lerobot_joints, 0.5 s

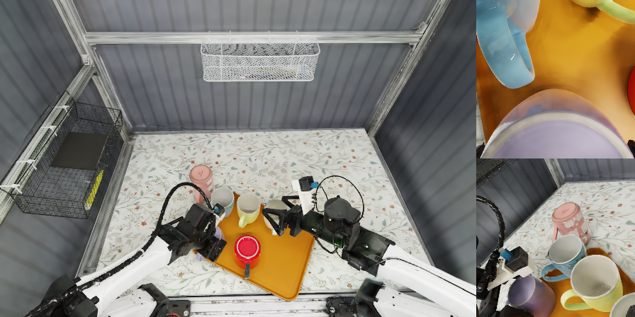R joints 46 51 34 2 -5 25, 225 -51 242, 60 75 -27, 62 -65 -44, 97. L joints -37 63 33 -31 0 0, 206 150 65, 37 -29 -88, -61 -79 0, 97. Camera -118 60 882, 63 -1 -78, -2 -100 -1
{"right_j1.pos": 45.5, "right_j2.pos": 51.4, "right_j3.pos": 33.8, "right_j4.pos": 2.3, "right_j5.pos": -4.8, "right_j6.pos": 25.1, "right_grip.pos": 99, "left_j1.pos": -37.3, "left_j2.pos": 63.5, "left_j3.pos": 32.5, "left_j4.pos": -30.8, "left_j5.pos": 0.0, "left_j6.pos": 0.3, "left_grip.pos": 100}

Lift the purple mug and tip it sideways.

{"right_j1.pos": 45.5, "right_j2.pos": 51.4, "right_j3.pos": 33.8, "right_j4.pos": 2.3, "right_j5.pos": -4.8, "right_j6.pos": 25.1, "right_grip.pos": 100, "left_j1.pos": -37.3, "left_j2.pos": 64.5, "left_j3.pos": 32.5, "left_j4.pos": -30.3, "left_j5.pos": 0.0, "left_j6.pos": 0.3, "left_grip.pos": 100}
